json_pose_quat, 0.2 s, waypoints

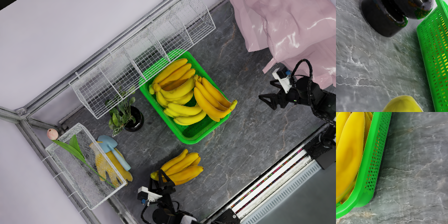R 324 -184 203, 70 40 -59, 17 -90 -41, 91. L 333 362 78, 91 -34 -25, -7 -70 71, 61. Camera 336 292 1587, 12 -9 -99, -62 -78 0
{"right": {"position": [0.324, -0.184, 0.203], "rotation": [0.225, -0.892, 0.006, -0.393], "gripper": 0.091}, "left": {"position": [0.333, 0.362, 0.078], "rotation": [0.342, 0.768, 0.184, 0.510], "gripper": 0.061}}

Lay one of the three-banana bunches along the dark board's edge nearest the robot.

{"right": {"position": [0.324, -0.183, 0.203]}, "left": {"position": [0.326, 0.364, 0.085], "rotation": [0.351, 0.762, 0.180, 0.513], "gripper": 0.062}}
